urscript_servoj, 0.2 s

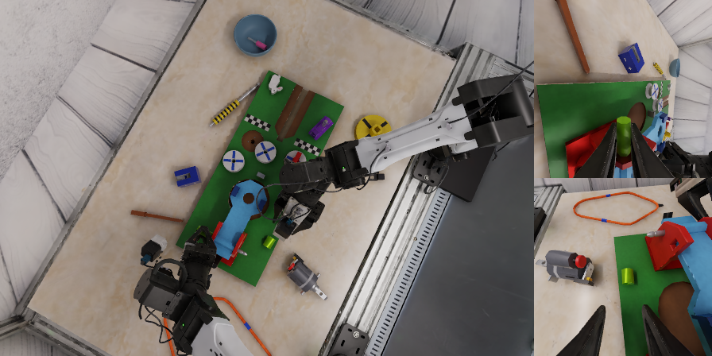R joints 42 107 59 -2 -30 -29, 274 58 69, 8 75 -66, 99 -12 -3, 48. L joints -4 111 73 -22 40 -23, 436 167 87, 33 -67 -67, -1 -71 71, 15. Camera 318 72 845, 6 -12 -99, -89 -46 0
servoj([0.7405, 1.8607, 1.0240, -0.0326, -0.5314, -0.5030]) # right
rq_move(123) # right
servoj([-0.0727, 1.9455, 1.2733, -0.3839, 0.6977, -0.4028]) # left
rq_move(213) # left

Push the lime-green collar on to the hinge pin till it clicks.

servoj([0.7550, 1.8964, 1.0616, -0.0031, -0.5118, -0.5021]) # right
rq_move(127) # right
rq_move(255) # left
